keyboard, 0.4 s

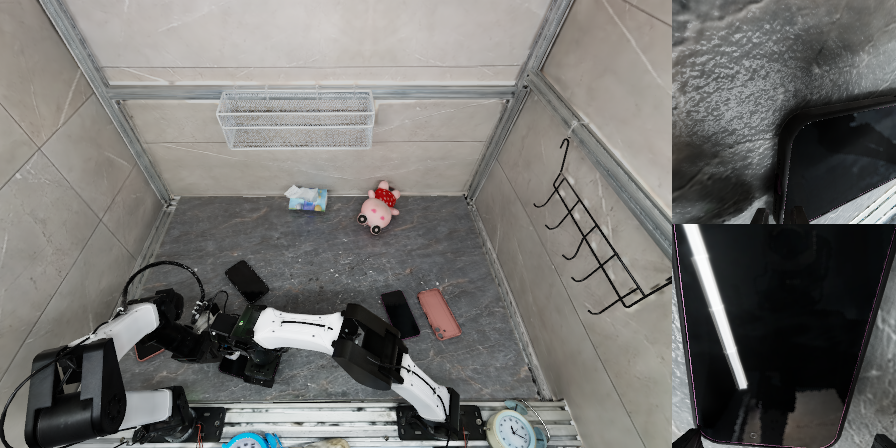R -165 857 243, 0 100 -1, 19 1 98, 78. L -312 862 260, 50 86 -10, 85 -51 -14, 13. Camera 888, 0 77 64, 100 0 0

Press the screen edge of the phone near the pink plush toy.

R> d1 f1 s2
